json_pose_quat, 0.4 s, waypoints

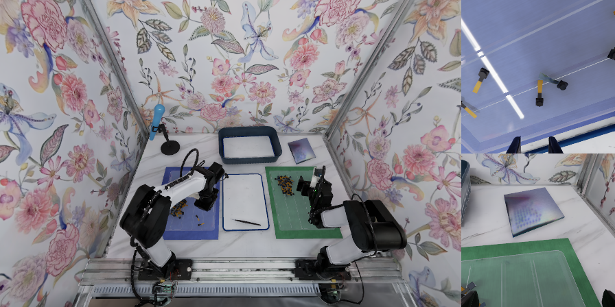R 364 -334 89, 93 -22 -30, -20 -98 9, 94. L 241 154 56, -1 -1 -100, 91 -42 0, 21. Camera -138 65 873, 64 -1 -76, 0 -100 1
{"right": {"position": [0.364, -0.334, 0.089], "rotation": [0.095, 0.803, -0.053, 0.585], "gripper": 0.094}, "left": {"position": [0.241, 0.154, 0.056], "rotation": [0.002, 0.842, 0.540, -0.004], "gripper": 0.021}}

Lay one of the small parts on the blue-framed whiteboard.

{"left": {"position": [0.248, 0.160, 0.026], "rotation": [0.002, 0.846, 0.533, -0.002]}}
